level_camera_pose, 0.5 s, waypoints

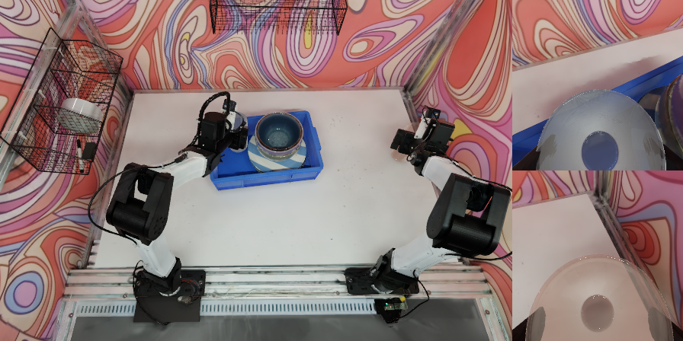R 503 785 540, 26 62 74, 94 -1 -33, 89. L -79 767 584, 30 49 82, 94 0 -35, 80. Camera 896, -1 88 48, 100 1 0
R626696385526562574594499467089 L480692396530549582594500465080

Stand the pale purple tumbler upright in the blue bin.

R626695386527561575594500466090 L480694396530550581594501465056
